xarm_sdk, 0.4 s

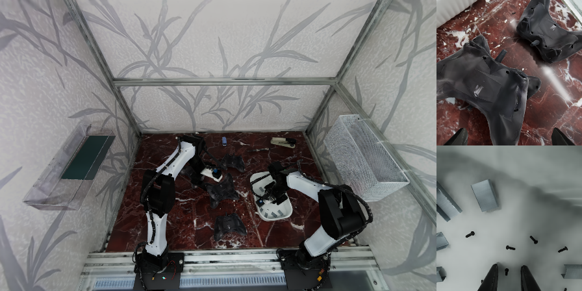R 262 -213 20, -1 10 -99, 86 50 4, 20. L 307 95 132, -34 -44 -83, -83 56 5, 76. Camera -82 64 912, 62 -2 -79, -2 -100 0
right.set_servo_cartesian([262.4, -213.4, 19.9, 177.7, -5.6, 120.5])
right.set_gripper_position(183)
left.set_servo_cartesian([307.1, 94.9, 132.2, 176.8, -33.5, -122.3])
left.set_gripper_position(698)

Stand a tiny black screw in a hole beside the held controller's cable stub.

right.set_servo_cartesian([261.5, -208.5, 25.0, 177.9, -7.0, 121.8])
right.set_gripper_position(185)
left.set_servo_cartesian([307.0, 94.9, 132.2, 176.8, -33.5, -122.3])
left.set_gripper_position(701)
